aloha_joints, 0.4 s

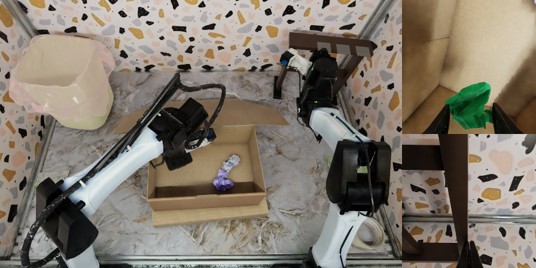R joints -1 121 88 31 22 -90, 619 -387 254, 91 -41 -1, 2 0 100, 0. L joints -41 109 101 -75 -10 27, 312 73 154, 21 3 -98, -90 -39 -20, 45. Camera -4 -1 850, 48 0 -87, 0 -100 0
[-0.723, 1.907, 1.765, -1.301, -0.170, 0.464, 0.49, -0.016, 2.118, 1.529, 0.548, 0.386, -1.572, 0.00]

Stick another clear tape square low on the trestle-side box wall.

[-0.609, 1.781, 2.071, -1.423, -0.200, 0.516, 0.43, -0.016, 2.118, 1.529, 0.548, 0.386, -1.572, 0.00]
